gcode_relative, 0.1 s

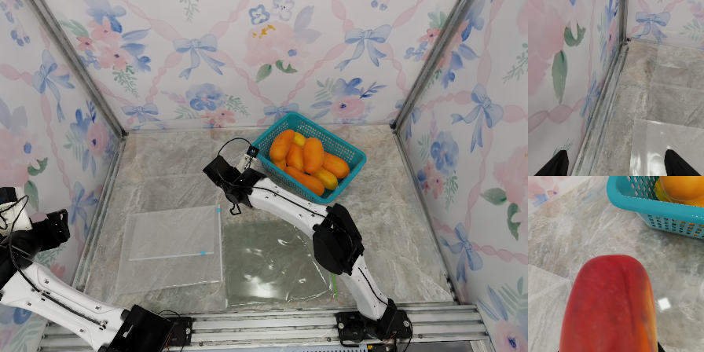R 420 66 141, 69 1 -72, -31 -90 -31, 41. L 209 494 318, 82 21 -53, 25 -97 1, 74. Camera -85 -2 918, 55 -1 -84, -3 -100 -1

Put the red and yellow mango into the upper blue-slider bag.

T1 G91 G1 X-2.2 Y14.9 Z-0.6 A-0.1 B-0.5 C2.9 S36.7
T2 G91 G1 X0.0 Y0.0 Z0.0 A0.0 B0.0 C0.0 S74.7
